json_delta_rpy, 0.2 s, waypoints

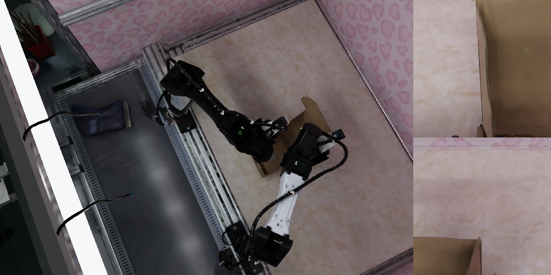R 389 -85 221, 79 -2 -61, -1 -100 1, 19. L 287 48 154, 87 10 -48, 7 -100 -7, 24. Camera -79 -133 1386, 9 20 -98, 91 -42 0

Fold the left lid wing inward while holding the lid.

{"right": {"position": {"x": -0.8, "y": 0.0, "z": -4.2}, "rotation": {"roll": -0.1, "pitch": 0.1, "yaw": 0.6}, "grip": 0.05}, "left": {"grip": 0.27}}
